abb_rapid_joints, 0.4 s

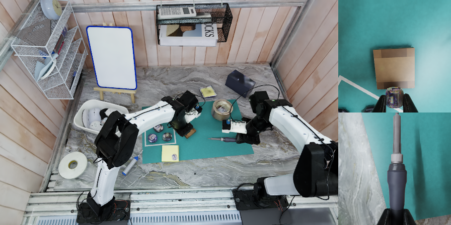R joints 0 78 53 -63 -16 -77, 222 -255 93, 3 29 -96, 98 -21 -3, 15. L joints -46 120 93 -48 2 9, 308 -33 50, 14 -21 -97, -83 -55 0, 19. Camera -141 43 871, 56 -2 -83, -7 -100 -2
T_ROB_R: MoveAbsJ [0.2,78.2,53.0,-62.9,-16.2,-77.4], vmax, fine, tool0;
T_ROB_R: g_MoveTo 14.7;
T_ROB_L: MoveAbsJ [-46.1,120.5,92.8,-48.1,2.3,9.0], vmax, fine, tool0;
T_ROB_L: g_MoveTo 19.3;

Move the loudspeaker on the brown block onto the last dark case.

T_ROB_R: MoveAbsJ [1.8,83.6,44.4,-50.2,-27.2,-89.4], vmax, fine, tool0;
T_ROB_R: g_MoveTo 0.2;
T_ROB_L: MoveAbsJ [-39.0,104.2,70.7,-35.8,4.1,15.6], vmax, fine, tool0;
T_ROB_L: g_MoveTo 8.1;
